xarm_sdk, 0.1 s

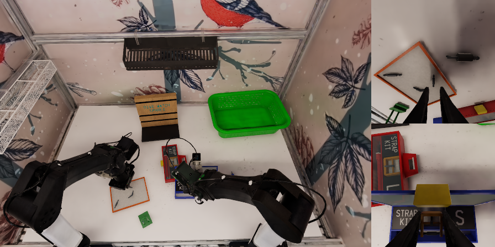R 255 -97 46, 52 0 -85, -1 -100 -1, 38. L 254 187 37, 2 -1 -100, 97 -26 2, 21. Camera -116 -58 876, 63 0 -77, -2 -100 -1
right.set_servo_cartesian([254.9, -97.1, 46.1, -179.2, -31.5, -1.2])
right.set_gripper_position(362)
left.set_servo_cartesian([254.4, 186.6, 37.5, 178.6, 0.4, 74.9])
left.set_gripper_position(200)

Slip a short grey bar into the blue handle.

right.set_servo_cartesian([257.1, -97.9, 38.1, -180.0, -30.7, -0.9])
right.set_gripper_position(0)
left.set_servo_cartesian([254.7, 186.7, 23.9, 179.7, 0.1, 74.2])
left.set_gripper_position(180)
